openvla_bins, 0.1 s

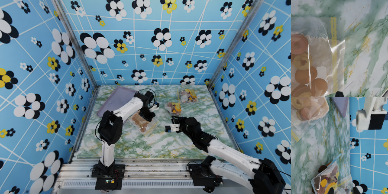R 188 145 808, -44 -37 82, -1 -91 -41, 22. L 35 170 866, 32 68 66, 66 34 -67, 0. Camera 886, -1 -63 -77

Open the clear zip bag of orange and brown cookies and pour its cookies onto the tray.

128 128 128 128 127 127 56 128 130 128 133 125 130 55
